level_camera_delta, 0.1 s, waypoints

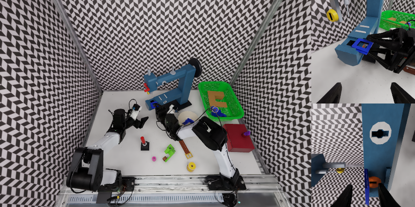R -5 729 558, -46 -1 89, -1 100 0, 44. L -97 715 484, 63 35 70, 74 1 -67, 74. Camera 884, -1 78 63, 100 2 0

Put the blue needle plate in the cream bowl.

R499501500499499500496 L500499500500501500499
